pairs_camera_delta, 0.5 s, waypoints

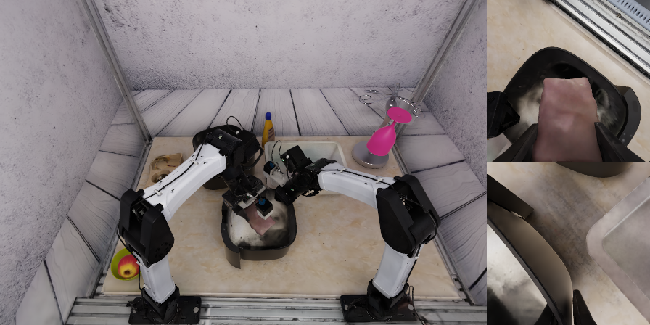R 124 119 922, -35 41 84, 66 -53 53, 11. L 29 136 752, 40 76 51, -75 59 -29, 53. Camera 880, -3 -65 -76

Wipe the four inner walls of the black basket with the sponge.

R: position x=+1 y=+2 z=+0 rotation rx=+0.1 ry=-0.2 rz=-0.6 grip=-11 | L: position x=-4 y=-9 z=-3 rotation rx=+2.2 ry=-0.3 rz=-0.9 grip=-40
